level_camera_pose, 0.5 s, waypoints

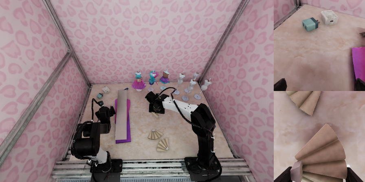R 135 806 470, 6 94 33, 99 -1 -14, 70. L -277 804 485, -28 47 84, 93 -8 35, 93. Camera 878, -2 77 64, 100 2 0
R534702367506594533599499486070 L431701371472547584593492535093

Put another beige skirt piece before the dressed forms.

R555704395495590544599500511069 L431701371472546584593492535093
